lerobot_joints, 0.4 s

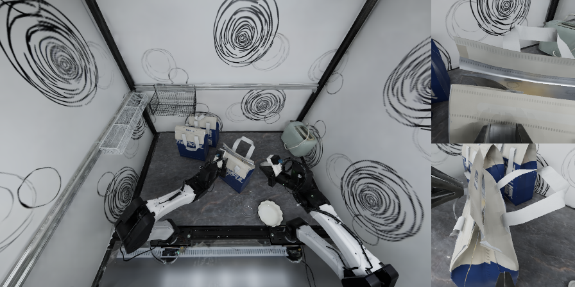R joints 16 42 37 -16 -24 -8, 257 -157 263, 69 63 -35, 67 -74 -1, 0. L joints -46 76 42 19 -14 -7, 323 27 243, 82 -51 -25, -52 -85 5, 22. Camera -104 83 901, 64 -1 -77, -1 -100 0
{"right_j1.pos": 16.3, "right_j2.pos": 42.3, "right_j3.pos": 37.4, "right_j4.pos": -16.4, "right_j5.pos": -23.6, "right_j6.pos": -8.3, "right_grip.pos": 0, "left_j1.pos": -45.5, "left_j2.pos": 75.8, "left_j3.pos": 42.2, "left_j4.pos": 18.7, "left_j5.pos": -13.9, "left_j6.pos": -6.7, "left_grip.pos": 24}

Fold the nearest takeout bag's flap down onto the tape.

{"right_j1.pos": 18.5, "right_j2.pos": 59.2, "right_j3.pos": 44.9, "right_j4.pos": -8.4, "right_j5.pos": -23.5, "right_j6.pos": -8.6, "right_grip.pos": 0, "left_j1.pos": -45.9, "left_j2.pos": 77.2, "left_j3.pos": 44.0, "left_j4.pos": 16.6, "left_j5.pos": -13.9, "left_j6.pos": -6.4, "left_grip.pos": 12}
